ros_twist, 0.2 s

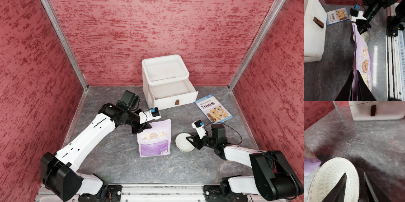R 283 -172 56, 52 63 -58, 63 -74 -23, 41. L 249 69 235, 15 -63 -76, -98 -17 -5, 12. Camera -123 60 879, 64 -1 -77, 0 -100 1

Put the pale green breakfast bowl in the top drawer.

right_twist: {linear: {x: 0.001, y: 0.001, z: -0.004}, angular: {x: 0.00, y: 0.00, z: 0.00}}
right_gripper: {position: 0.034}
left_twist: {linear: {x: 0.000, y: 0.000, z: 0.000}, angular: {x: 0.00, y: 0.00, z: 0.00}}
left_gripper: {position: 0.000}
